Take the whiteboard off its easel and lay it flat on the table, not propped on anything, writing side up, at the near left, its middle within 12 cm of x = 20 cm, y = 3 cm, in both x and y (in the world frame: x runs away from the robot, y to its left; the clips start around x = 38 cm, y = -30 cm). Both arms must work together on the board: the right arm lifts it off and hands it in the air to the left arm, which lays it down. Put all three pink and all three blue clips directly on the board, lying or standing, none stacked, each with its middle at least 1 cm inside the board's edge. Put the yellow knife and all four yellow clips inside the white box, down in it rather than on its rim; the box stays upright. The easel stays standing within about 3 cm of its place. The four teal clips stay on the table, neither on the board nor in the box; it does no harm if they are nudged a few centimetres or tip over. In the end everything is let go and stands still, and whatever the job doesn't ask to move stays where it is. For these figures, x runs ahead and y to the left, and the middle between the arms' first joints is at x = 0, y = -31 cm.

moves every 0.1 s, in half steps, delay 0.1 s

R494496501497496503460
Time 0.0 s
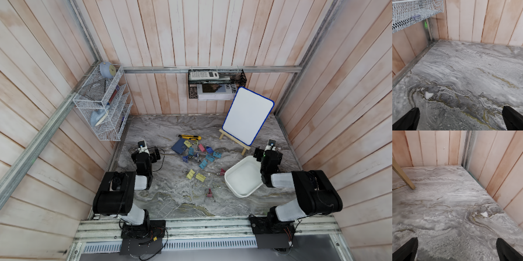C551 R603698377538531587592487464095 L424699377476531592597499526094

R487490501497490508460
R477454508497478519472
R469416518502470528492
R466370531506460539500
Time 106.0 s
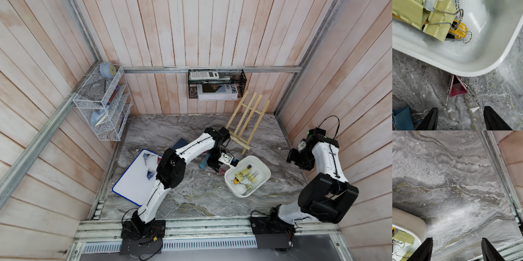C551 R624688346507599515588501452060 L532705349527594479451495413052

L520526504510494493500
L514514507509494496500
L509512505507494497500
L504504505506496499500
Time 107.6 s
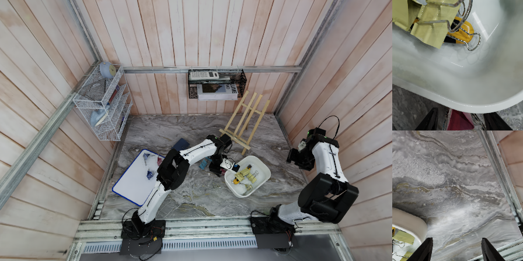C551 R624688346507599515588501452060 L535713347528594482452498412052

L501494502
hold
hold
hold
L500500500500500500460
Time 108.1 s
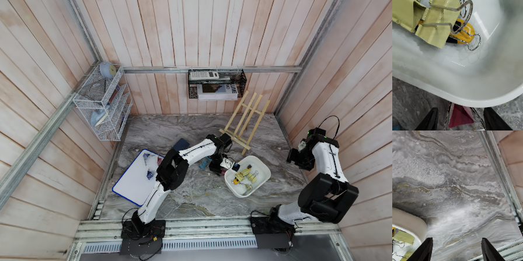C551 R624688346507599515588501452060 L535712348529594483452499412052

L500500500500500500460
L500500500500500500467
L497508499498500501476
L497508499498500501476
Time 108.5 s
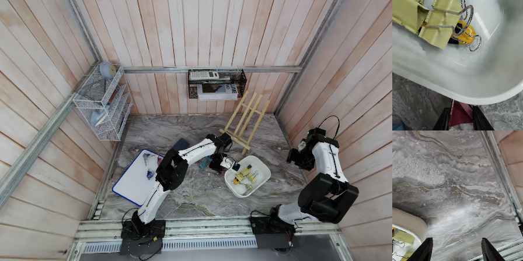C551 R624688346507599515588501452060 L535711348529594484452500412025

L499508498498500501476
L489486494497500503490
L477466493494500507490
L465426505498492505490
L460388518503484501490
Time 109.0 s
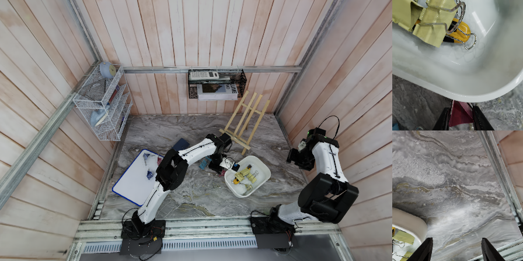C551 R624688346507599515588501452060 L534711347528594482452497412025

L433388537507452501490
L408400548509424505490
L372436542502394514490
L354468541497376519490
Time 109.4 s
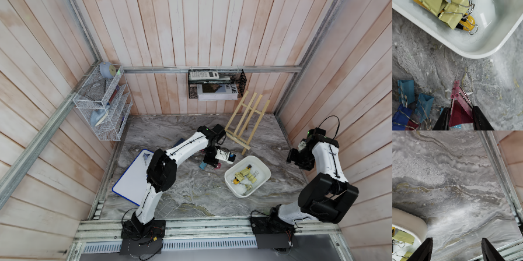C551 R624688346507599515588501452060 L523695351529595491474498403025

L345490537496366520490
L342496538497362519490
L343490536500362515490
L343486531504362514490
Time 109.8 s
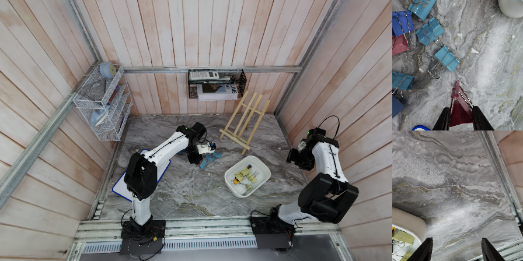C551 R624688346507599515588501452060 L496693354519598502538494408025

L342486525508362512490
L340488519509362511490
L341488517511362510490
L338488516513360509490
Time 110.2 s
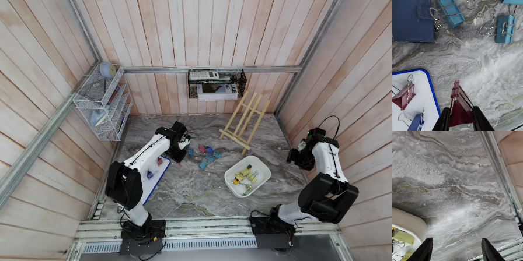C551 R624688346507599515588501452060 L470691355507599511588499453025

L339488509516362510490
L337490503518362510490
L339488498520364511490
L338488496523364512490
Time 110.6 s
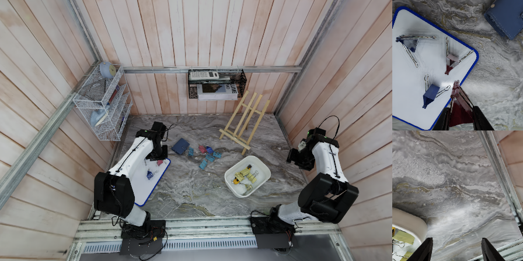C551 R624688346507599515588501452060 L445690355493599516598503521025

L344488495525368513490
L347488496528372514490
L371508501530394513490
L391530505530412513490
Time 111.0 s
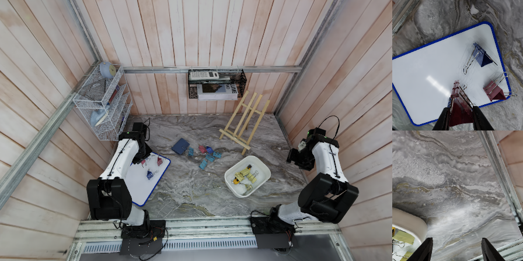C551 R624688346507599515588501452060 L422689353479597516564501577025

L428568506522444510490
L453588512516466510490
L473586512510484508490
L479576512504492509490
